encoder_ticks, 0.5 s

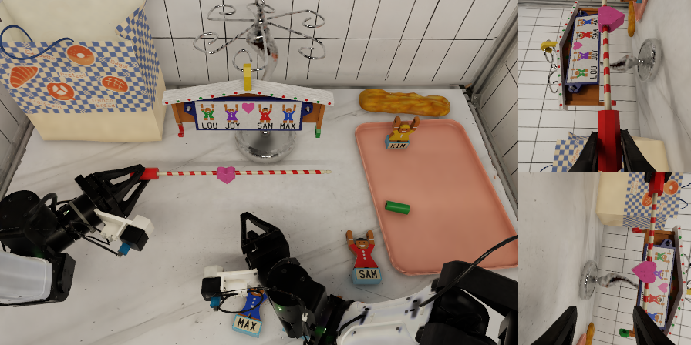R joints 60 104 31 60 34 -85, 290 14 110, 88 43 -19, 16 12 98, 54. L joints 6 101 23 76 51 87, 372 208 154, 70 -72 -1, -5 -3 -100, 20. Camera 4 5 714, 56 -1 -83, -1 -100 1
2731,3234,2400,2727,2430,1086,54,2116,3195,2314,2917,2631,3042,20

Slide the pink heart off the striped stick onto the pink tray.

2725,3300,2480,2857,2474,1009,58,2116,3195,2314,2917,2631,3042,0
